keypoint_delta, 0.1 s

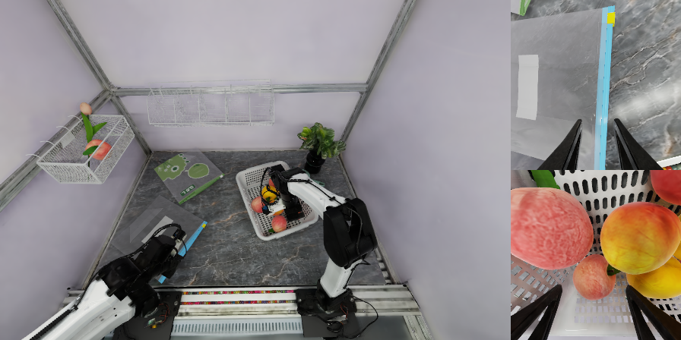R 155 713 369, 25 97 7, -21 -1 98, 90. L -310 747 191, 4 89 46, 88 19 -43, 39. Camera 791, 0 77 64, 100 0 0

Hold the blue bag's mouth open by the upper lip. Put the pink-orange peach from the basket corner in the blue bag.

R504534504505496489502503498 L502519509502499498513501500
